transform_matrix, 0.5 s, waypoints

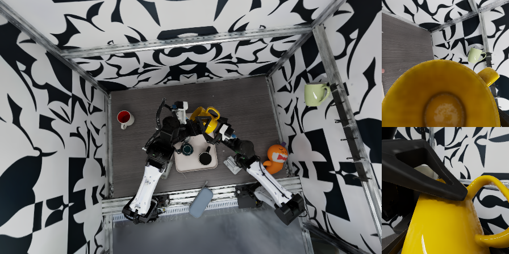R 374 -37 393, 65 73 20, 74 -67 4, 81. L 386 -17 408, 42 -82 -39, -15 -49 86, 93. Camera 232 55 1088, 19 -3 -98, -12 -99 1
right matrix: -0.161 0.742 0.651 0.374 -0.127 -0.669 0.732 -0.037 0.979 0.035 0.202 0.393; gripper: 0.081
left matrix: 0.896 -0.146 0.420 0.386 0.303 -0.489 -0.818 -0.017 0.325 0.860 -0.394 0.408; gripper: 0.093

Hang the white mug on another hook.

right matrix: -0.170 0.724 0.669 0.367 -0.088 -0.687 0.721 -0.063 0.982 0.064 0.180 0.390; gripper: 0.063
left matrix: 0.873 -0.196 0.446 0.355 0.275 -0.557 -0.784 0.087 0.402 0.807 -0.432 0.415; gripper: 0.094
